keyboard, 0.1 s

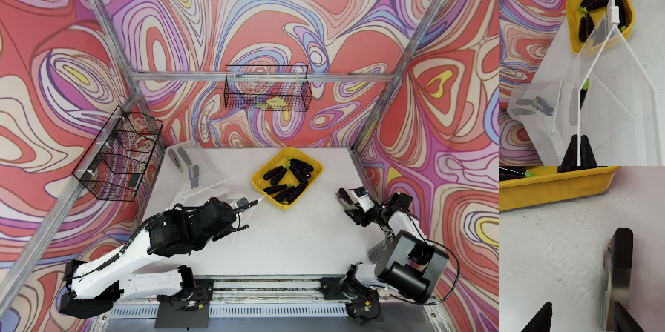R 448 796 425, -34 70 63, 86 -4 51, 57. L -78 593 307, 25 66 71, 52 53 -67, 1. Camera 892, 0 77 64, 100 0 0

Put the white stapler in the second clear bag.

R> d7 f5 w1 k2 e2 L> x1
